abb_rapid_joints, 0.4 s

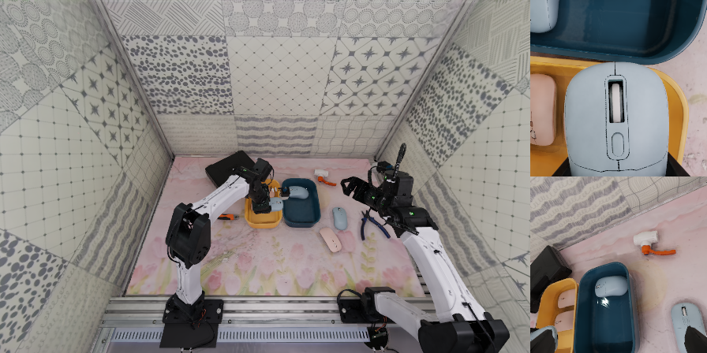R joints 2 62 61 -33 -11 27, 340 -257 273, 81 22 -55, -8 -88 -47, 93. L joints -32 111 95 -56 9 52, 356 52 126, 16 -31 -94, -99 -11 -13, 59. Camera -109 63 883, 63 -1 -78, 0 -100 1
T_ROB_R: MoveAbsJ [2.1,61.5,61.5,-33.2,-11.3,26.8], vmax, fine, tool0;
T_ROB_R: g_MoveTo 93.0;
T_ROB_L: MoveAbsJ [-31.9,110.5,94.8,-56.5,8.8,51.9], vmax, fine, tool0;
T_ROB_L: g_MoveTo 59.0;

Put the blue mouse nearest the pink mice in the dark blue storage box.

T_ROB_L: MoveAbsJ [-36.7,119.8,109.3,-56.7,7.6,50.6], vmax, fine, tool0;
T_ROB_L: g_MoveTo 53.4;
